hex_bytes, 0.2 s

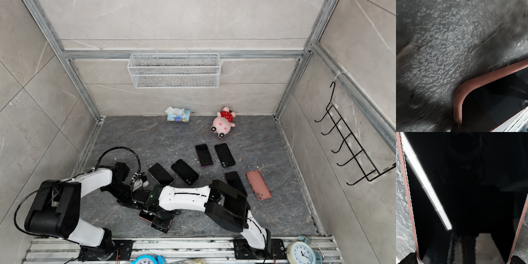R -126 863 227, 2 100 -1, 36 0 93, 72. L -260 869 279, 48 84 -24, 78 -54 -32, 1. Camera 888, 0 77 64, 100 0 0

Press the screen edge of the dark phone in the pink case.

80080080080080080037C7EF8277D37E97FF7F2FFF
